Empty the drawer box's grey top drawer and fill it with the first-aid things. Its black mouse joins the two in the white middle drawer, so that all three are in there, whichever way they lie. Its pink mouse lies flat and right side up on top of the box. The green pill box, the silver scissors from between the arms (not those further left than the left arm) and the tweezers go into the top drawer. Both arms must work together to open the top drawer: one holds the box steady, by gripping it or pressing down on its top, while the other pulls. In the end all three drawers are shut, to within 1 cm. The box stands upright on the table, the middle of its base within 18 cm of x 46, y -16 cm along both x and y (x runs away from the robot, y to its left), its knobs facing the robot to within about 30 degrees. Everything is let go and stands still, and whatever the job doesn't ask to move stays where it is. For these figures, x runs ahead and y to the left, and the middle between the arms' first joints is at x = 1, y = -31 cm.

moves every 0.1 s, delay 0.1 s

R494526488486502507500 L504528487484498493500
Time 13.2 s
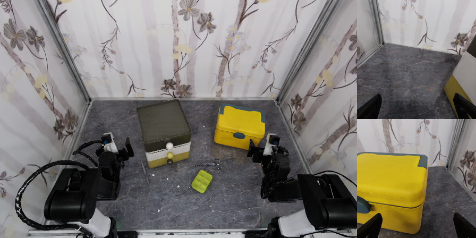C551 R594692375506520598600501493095 L432694374486520597598488516095

R488551476472503515500 L508556474468496486500
R472560456459505524500 L516563450454491479485
R462562441451508529500 L522562431446486475485
R455545437449512530500 L524541422447480477465
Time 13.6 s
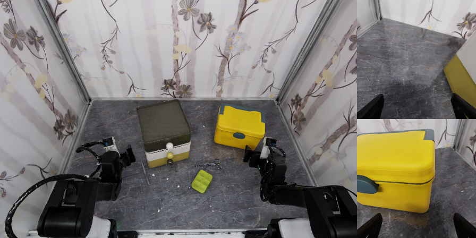C551 R588700368501540591599513493095 L436704367489544589596480522084

R455532438448517527500 L520531415447474481473
R454521441449522520500 L522523417452471490463
R455513442450526512500 L522514421458469498476
R456511446456528501494 L524510438467474505487
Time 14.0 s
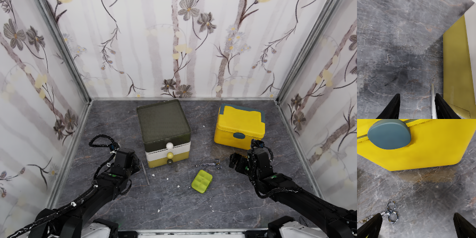C551 R567704356489573567592533479095 L449708352492576564587474542038

R459509451461529491494 L519510456476478511500
R458508457472525485500 L518509478484486512500
R459505465481521481500 L521502496492494510500
R466503472489516482500 L510497502497496507500
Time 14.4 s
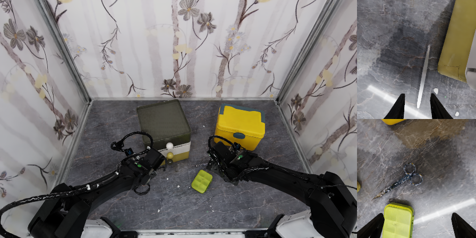C551 R544706345500593537588518456090 L463711342482589542582490556031

R471502478494512483500 L500496501499497505500
R479501485497507487500 L492497497500497505500
R481500490499503490500 L491498496499497505500
R494499494500502492500 L491498497499498505500
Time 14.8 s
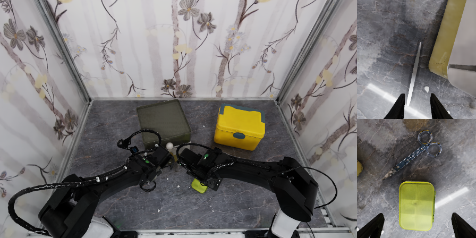C551 R528708339510595530586507449090 L467710344481589541582491557031

R504498496501502492500 L492498497499498505500
R511497497501502492500 L494498498500499504500
R511497498500501493500 L496498499500499503500
R510497498500501493500 L498500499
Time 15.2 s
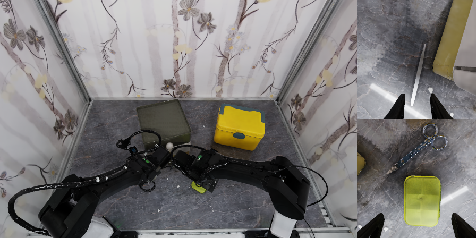C551 R526708338512595530585506448090 L465710343478589540581494558031

R509497498500501493500
R508498498500500494500
R506499498500500495500
R505500499
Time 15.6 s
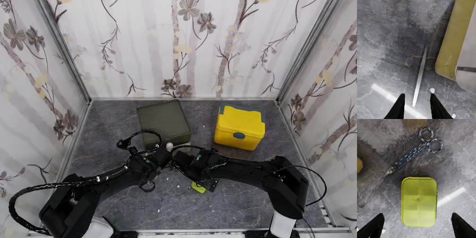C551 R527707338516594530585503448090 L464710343476588540581495559031

R502500500
hold
hold
hold
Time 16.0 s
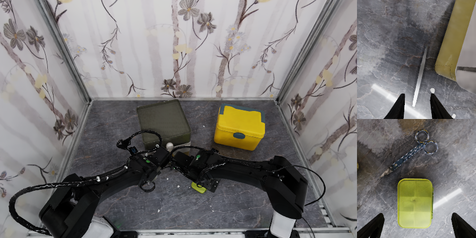C551 R528707338518594530585500448090 L464710343476588540581495559031

R494503499494500506500 L505506505502501498500
R494503499494500506500 L505506505502501498500
R494503499495500506500 L504506504
R495502500496499505500 L502504501
R495501500497499504500 L501504500
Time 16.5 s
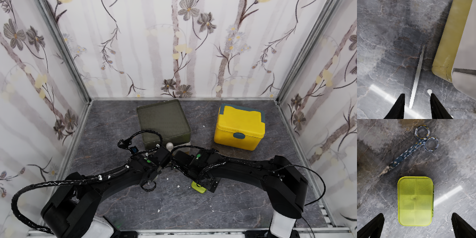C551 R528708337517595528585500447090 L466710344477588541581493559031

R495501500498499504500 L500504498
R496501501498499503500 L499504498
R496500501499499503500 L499504498
R498500501 L498503498
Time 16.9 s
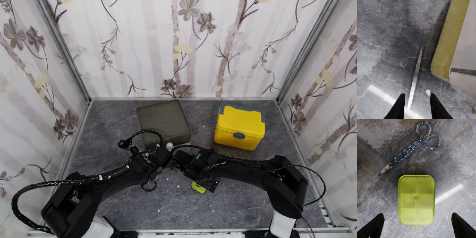C551 R527708337515595526585501448090 L466711344478588542581493558031

L499502499
hold
hold
hold
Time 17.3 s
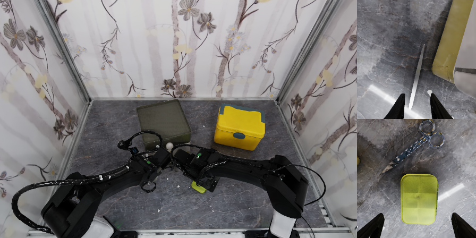C551 R526708337513596526586502448090 L466711344478588542581493558031

hold
hold
hold
hold
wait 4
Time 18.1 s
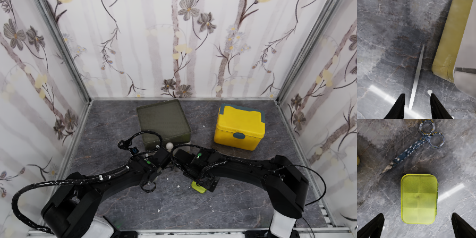C551 R526708337513596526586502448090 L466711344478588542581493558031

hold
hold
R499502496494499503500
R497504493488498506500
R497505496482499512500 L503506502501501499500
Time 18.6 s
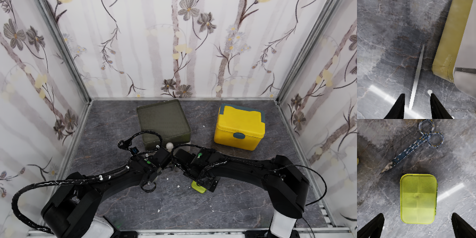C551 R527708337512596524585502448090 L466711344478588542581493558031

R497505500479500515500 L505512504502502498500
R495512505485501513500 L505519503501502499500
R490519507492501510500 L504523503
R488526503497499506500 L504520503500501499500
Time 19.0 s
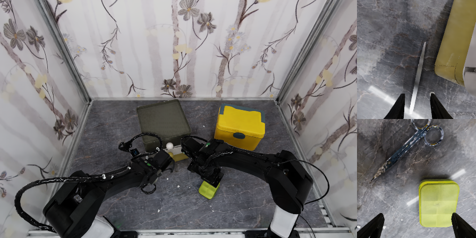C551 R529710340502600509582503443090 L465715344478588542582493557031

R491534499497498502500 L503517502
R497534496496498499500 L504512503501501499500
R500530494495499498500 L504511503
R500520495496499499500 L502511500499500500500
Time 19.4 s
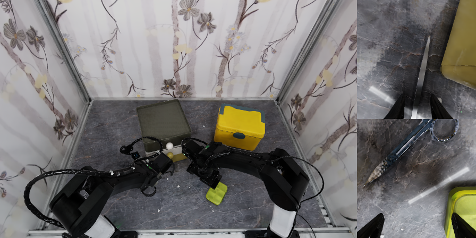C551 R528717340500600507582504444090 L465721343478588541582494557031

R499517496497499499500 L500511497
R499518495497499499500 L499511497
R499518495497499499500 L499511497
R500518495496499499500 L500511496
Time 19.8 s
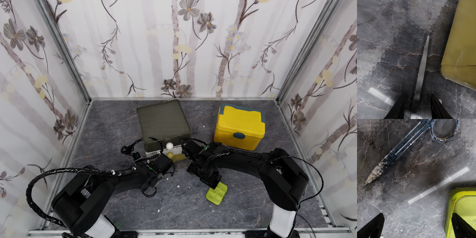C551 R528717340500600507582504444090 L466721344477588543583494556031

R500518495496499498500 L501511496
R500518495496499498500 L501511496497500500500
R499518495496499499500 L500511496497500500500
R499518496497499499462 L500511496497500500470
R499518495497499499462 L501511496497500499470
